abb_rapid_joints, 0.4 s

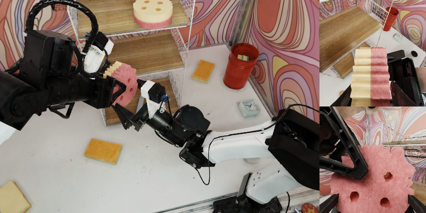R joints 50 82 30 71 5 -3, 278 -4 318, 68 66 33, 69 -72 2, 83. L joints -43 81 95 -52 7 -4, 273 20 360, 48 -62 -61, -71 -69 14, 53. Camera -123 -9 789, 58 -12 -81, -22 -98 -1
T_ROB_R: MoveAbsJ [49.6,81.6,30.3,70.6,4.7,-2.8], vmax, fine, tool0;
T_ROB_R: g_MoveTo 82.8;
T_ROB_L: MoveAbsJ [-43.4,80.8,94.9,-51.9,6.8,-4.0], vmax, fine, tool0;
T_ROB_L: g_MoveTo 53.4;

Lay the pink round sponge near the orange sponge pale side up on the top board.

T_ROB_R: MoveAbsJ [49.5,81.7,30.4,70.5,4.5,-2.8], vmax, fine, tool0;
T_ROB_R: g_MoveTo 42.2;
T_ROB_L: MoveAbsJ [-43.2,81.7,94.6,-51.4,7.0,-3.4], vmax, fine, tool0;
T_ROB_L: g_MoveTo 0.0;
